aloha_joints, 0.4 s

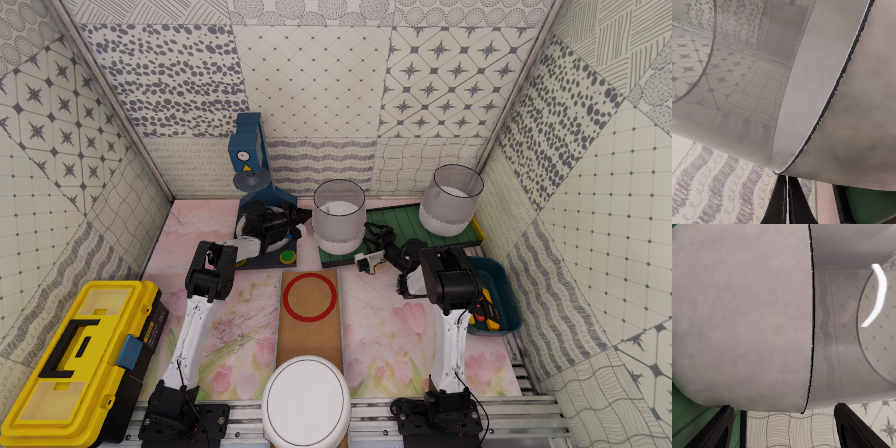R joints 4 126 51 75 -38 -90, 493 -166 103, 75 67 -1, 1 1 100, 74. L joints -14 157 111 50 60 68, 582 17 101, 29 -96 5, -29 -13 -95, 3. Camera -110 -44 889, 63 -2 -77, -2 -100 1
[-0.238, 2.731, 1.944, 0.866, 1.048, 1.189, 0.04, 0.071, 2.206, 0.889, 1.317, -0.666, -1.579, 0.80]

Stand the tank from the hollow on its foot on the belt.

[-0.207, 2.657, 1.844, 0.833, 1.096, 1.183, 0.04, 0.051, 2.112, 0.824, 1.210, -0.656, -1.567, 0.80]
